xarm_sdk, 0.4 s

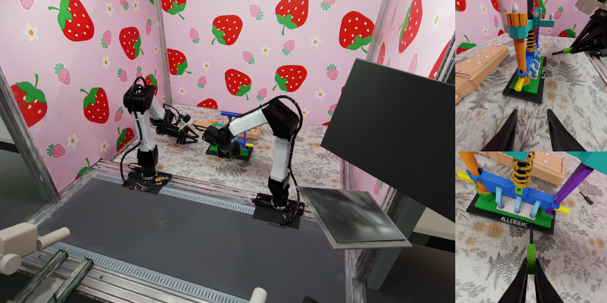R 178 -43 92, 69 0 -73, 23 -95 22, 12. L 261 181 81, 24 -91 -34, -97 -26 1, 45. Camera -871 -350 872, 78 25 -58, 30 -95 0
right.set_servo_cartesian([178.3, -43.0, 92.4, 163.5, -40.7, 24.6])
right.set_gripper_position(103)
left.set_servo_cartesian([261.1, 181.2, 81.2, 178.5, -70.3, -73.7])
left.set_gripper_position(397)

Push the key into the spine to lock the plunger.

right.set_servo_cartesian([197.0, -0.6, 97.5, 177.2, -57.9, 5.9])
right.set_gripper_position(0)
left.set_servo_cartesian([261.1, 181.2, 81.3, 178.5, -70.3, -73.7])
left.set_gripper_position(401)
